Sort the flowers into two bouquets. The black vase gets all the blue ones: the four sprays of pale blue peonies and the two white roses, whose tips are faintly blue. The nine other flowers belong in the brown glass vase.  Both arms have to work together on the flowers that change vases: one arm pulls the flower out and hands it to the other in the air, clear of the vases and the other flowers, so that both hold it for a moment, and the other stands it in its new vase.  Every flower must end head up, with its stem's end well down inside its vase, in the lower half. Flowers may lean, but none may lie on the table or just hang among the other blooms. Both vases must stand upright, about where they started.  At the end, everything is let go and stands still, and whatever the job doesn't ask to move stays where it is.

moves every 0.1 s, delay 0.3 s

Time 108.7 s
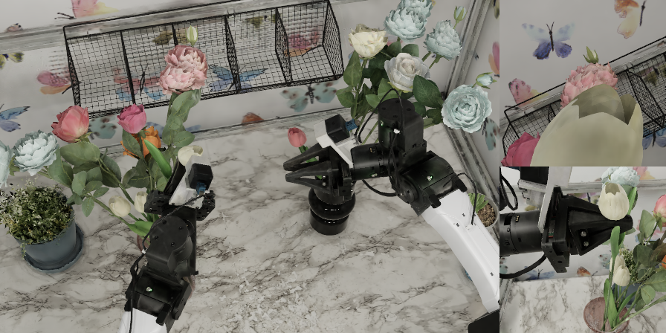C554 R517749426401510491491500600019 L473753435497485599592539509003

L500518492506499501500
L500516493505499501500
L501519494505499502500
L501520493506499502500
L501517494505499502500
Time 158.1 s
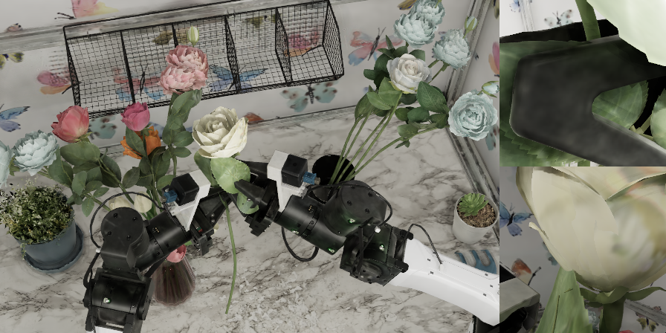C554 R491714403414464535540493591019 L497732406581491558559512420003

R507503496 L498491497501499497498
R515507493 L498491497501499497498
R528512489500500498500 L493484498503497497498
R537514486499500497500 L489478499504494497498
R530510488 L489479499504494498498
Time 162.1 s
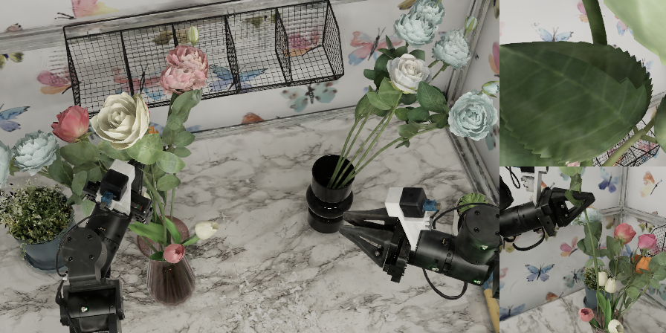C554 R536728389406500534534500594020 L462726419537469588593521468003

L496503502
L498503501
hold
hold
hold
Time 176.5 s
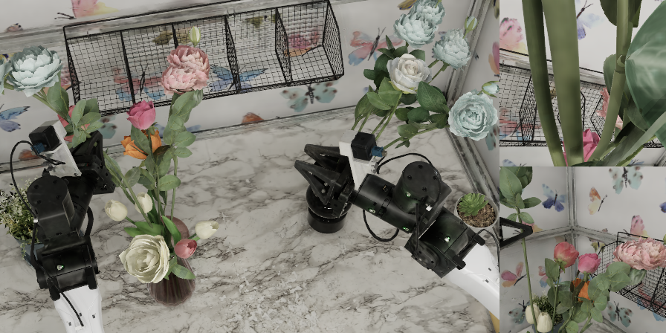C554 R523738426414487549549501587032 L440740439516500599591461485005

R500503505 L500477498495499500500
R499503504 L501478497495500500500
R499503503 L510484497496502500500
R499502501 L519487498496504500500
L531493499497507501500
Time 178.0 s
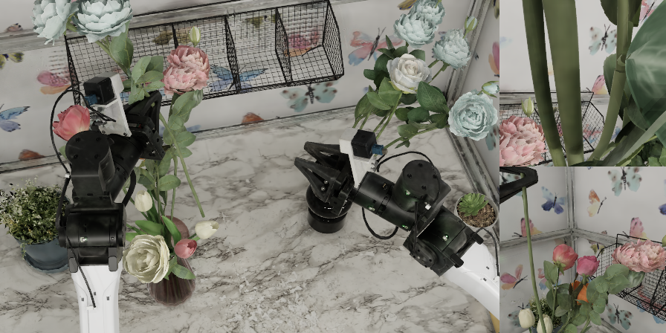C554 R523738427414486549549501587032 L467716438537496593587466464005

L524490500506503502500
L528492500506503502500
L536492500506504503500
L541497501505503504500
L538501503505501505500
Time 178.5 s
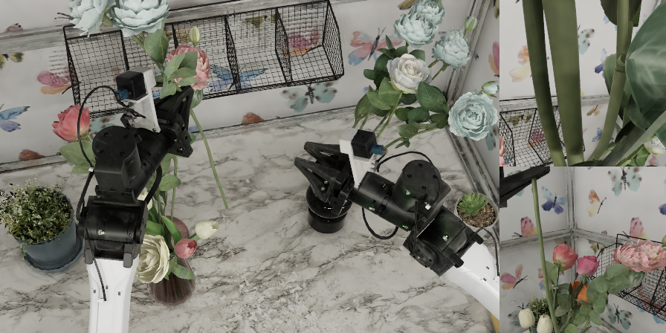C554 R523738427414486549549501587032 L480713438545492589584470455005

L534504503504499506500
L529507504503497507500
L522510506502496507500
L517509506501495506500
L512507504501495505500
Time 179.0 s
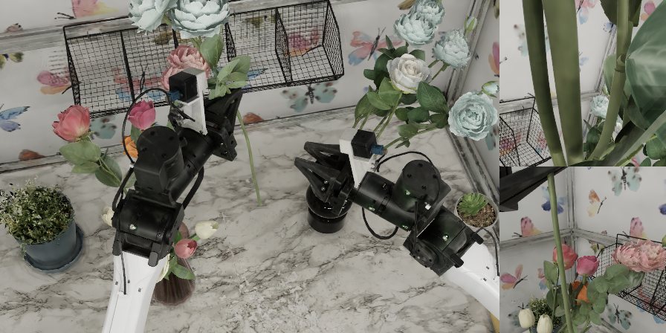C554 R523738427414486549549501587032 L499713437553490584581476446005

L508505504501495504500
L505505504501496504500
L504504503501496503500
L505504502500497503500
L506505503500498503500
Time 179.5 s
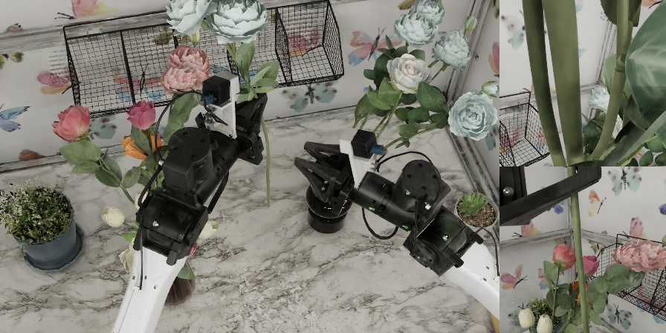C554 R523738427414486549549501587032 L507717438552492585583481448005

L506506503500498503500
L506507503500498503500
L504505502500498503500
L502504502500498502500
L499504503
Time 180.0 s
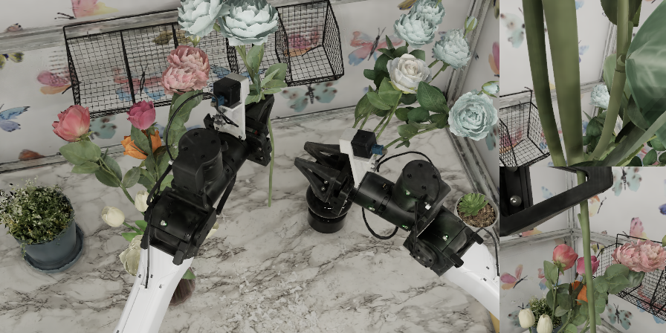C554 R523738427414486549549501587032 L510718438551493586584484449005

L499504503
L500504503
L500502502
L500501501
hold
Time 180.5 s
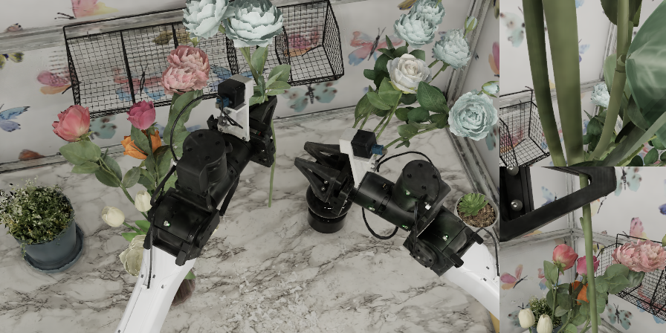C554 R523738427414486549549501587032 L510718438550494586585485450005

hold
R495498503 L500501501499500501490
R490496506501500500500
R483493510
R478487512503499501500
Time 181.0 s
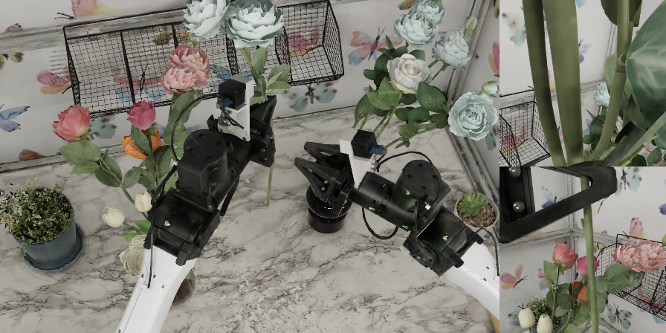C554 R523738427414486549549501587032 L510719438549494587586485450005

R475481513504500502500 L499500498
R473479512505500502500 L499499498
R475480510505500502500 L499499498
R478483509505501502500
R483486507504501502500
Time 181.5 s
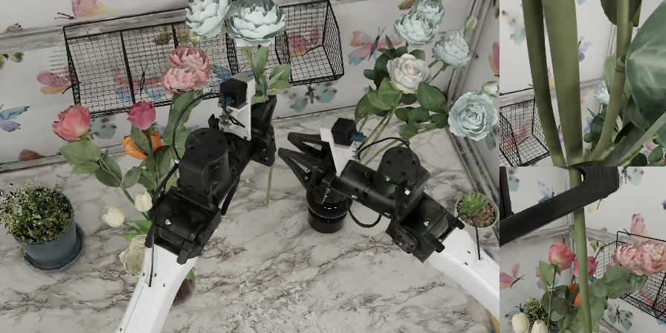C554 R515739433413488548548502588032 L510719439549495587586486451003

R486486504504501502500
R492489502503501502500
R496492499503501501500
R499492498503501501500
R499492497503501501500
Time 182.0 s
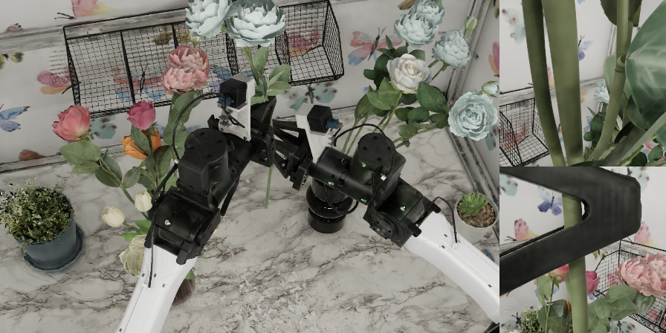C554 R507737437413487548548501588032 L510719438549495587586486451003

R499492497503500501500
R499492497503500501500
R499493497503500501468
R498493497503500501468
R499493497502500501487
R500493499
R500494499
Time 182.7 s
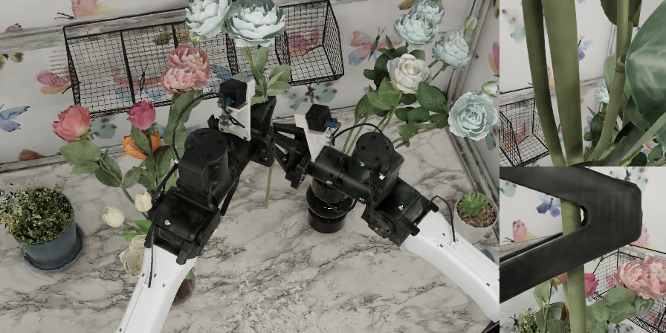C554 R506736437413487548548499588008 L510719438549495587586486451003

R500494500
R500495500
R501496500
R501497500 L500503501499500500519
R501498500 L500503501499500500519
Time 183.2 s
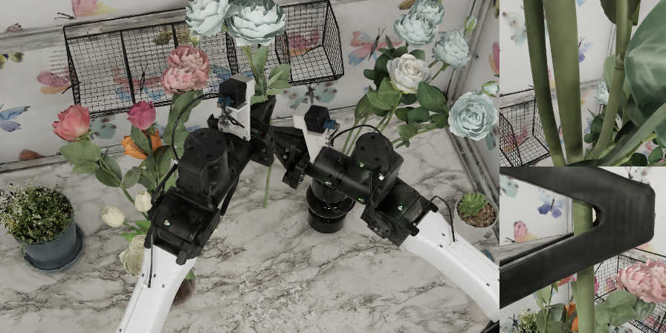C554 R506736437413486548548498588001 L510718438549495587586486451003

L500503501499500500514
R500502500 L501502501
R499504500
R499504500
R499504500 L496501493
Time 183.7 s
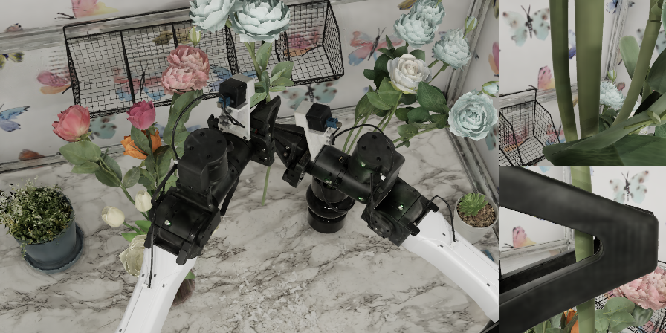C554 R506734437414484548549498587001 L510719438549495587586486451021

R499504500 L492501486
R504506507499500498499 L485501474
R508508514499501498499 L478494463503500500500
R513512523498502497499 L475494458504500502500
R517515530497503496499 L475495458504501504500
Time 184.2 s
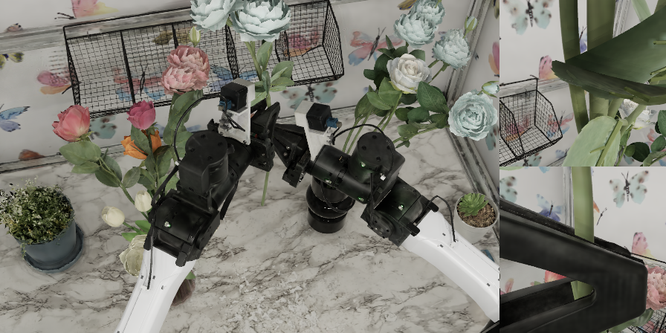C554 R506734437414484548549499587001 L510723437549499587586486451021

R514516528497503495499 L480500468503501505500
R513519530496502495499 L484510477501501508500
R515521532495502494500 L487519483499501511500
R518519533495502494499 L489523485497501512500
R520518534495502495499 L490520487498501511500
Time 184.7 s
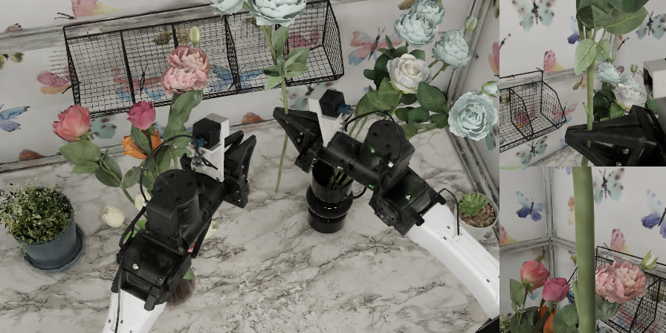C554 R513735446416486553554498584001 L500722421549498587586489451021

R519515533496502495500 L491516488498502510500
R519513531496502495500 L491514489499502509500
R516513528496502495500 L495510494499501507500
R514512523497501496500 L498508497499501505500
R511511518497500496500 L500505500499501503500
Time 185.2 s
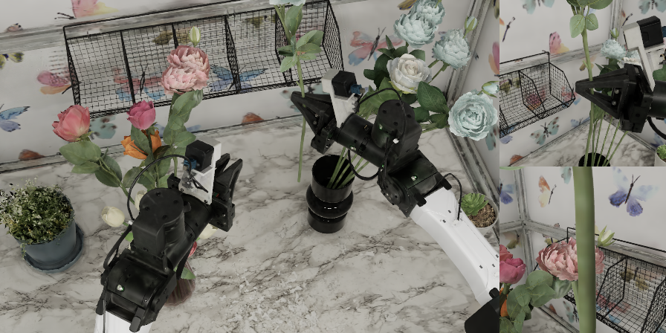C554 R521741460419493559559500581001 L495728415549505587587497451021

R509509515497500497500 L501504500
R507506511498500497500 L501503500
R506506509499500497500 L501503501
R505505508499500497500 L501502501
R506506509499500497500
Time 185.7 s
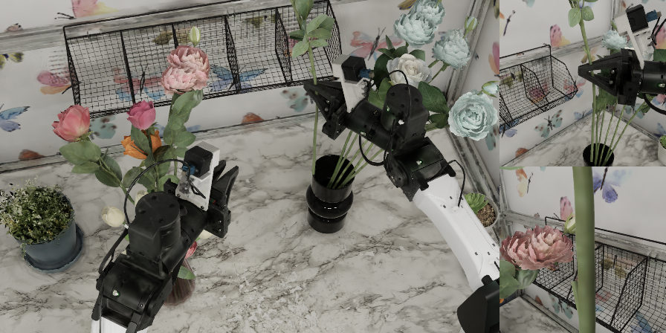C554 R527745469421497561561501579001 L494730414549508587587500451021

R506506510499500497500
R506507510499500497500
R505506509499500497500
R504505506
R503504503
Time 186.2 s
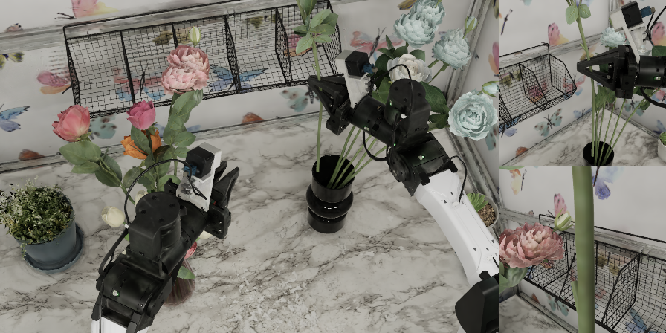C554 R529745472422498562562502578001 L494730413550509586586501450021

R502503502
R502503501
R502503502
R502503502
R502503502
R501503501
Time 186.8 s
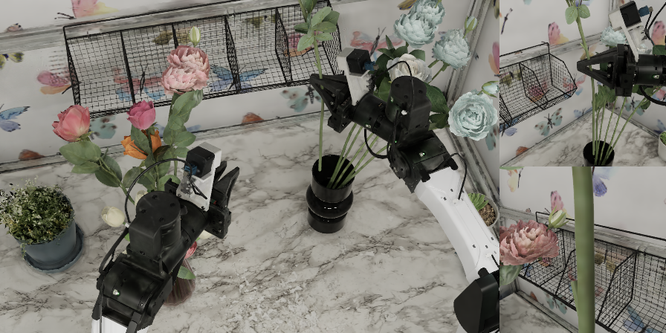C554 R529746474422499562562502578001 L494731414550509586586501450021

R500502501
hold
hold
hold
hold
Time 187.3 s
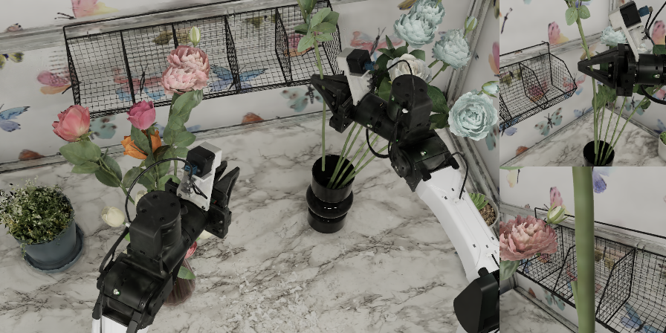C554 R530747474421501562562501579001 L494731414550509586586501450021

hold
R500502500501500498509
R500504501501500497500
R500512501501499495500
R500520502501499495500
R500533502501499495509
R500544502501499495500
